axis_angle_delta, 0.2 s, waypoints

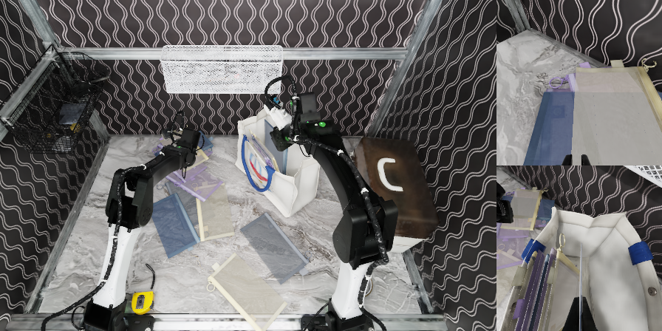R 499 -144 268, 66 36 -66, 58 -80 14, 2. L 596 234 40, 59 45 -67, 61 -79 1, 10. Camera -129 -55 885, 63 0 -78, 0 -100 0

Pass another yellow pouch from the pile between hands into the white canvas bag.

right position: 0.6 0.9 -4.6; rotation: -0.66 0.75 0.00 4.3; gripper: 2.5
left position: -0.8 -0.2 1.7; rotation: -0.01 0.97 -0.26 3.4; gripper: 0.0
